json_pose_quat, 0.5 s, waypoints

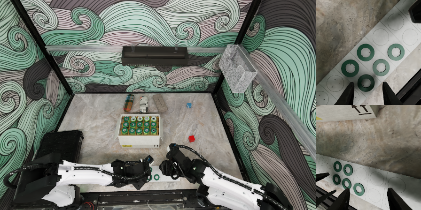R 141 -127 58, 33 44 -84, 13 -90 -42, 54. L 105 -4 36, 25 -31 -92, -71 -70 4, 39. Camera -117 -58 865, 65 -4 -76, -3 -100 2
{"right": {"position": [0.141, -0.127, 0.058], "rotation": [0.225, -0.958, -0.027, -0.178], "gripper": 0.054}, "left": {"position": [0.105, -0.004, 0.036], "rotation": [0.096, 0.905, -0.373, 0.180], "gripper": 0.039}}

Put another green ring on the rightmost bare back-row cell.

{"right": {"position": [0.142, -0.131, 0.054], "rotation": [0.219, -0.957, -0.019, -0.189], "gripper": 0.055}, "left": {"position": [0.108, -0.005, 0.034], "rotation": [0.092, 0.906, -0.368, 0.189], "gripper": 0.040}}
